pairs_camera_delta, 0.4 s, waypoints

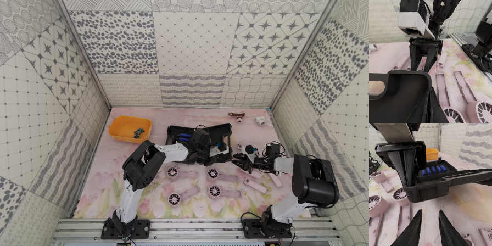R 263 188 889, -89 -7 45, 37 -69 63, 29. L 193 186 855, 89 38 24, -15 76 -63, 5. Camera 886, 1 -64 -77

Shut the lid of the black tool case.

R: position x=-13 y=-16 z=-4 rotation rx=+1.6 ry=+1.4 rz=+0.4 grip=+1 | L: position x=+0 y=-14 z=-13 rotation rx=-0.7 ry=+1.0 rz=-1.9 grip=-5
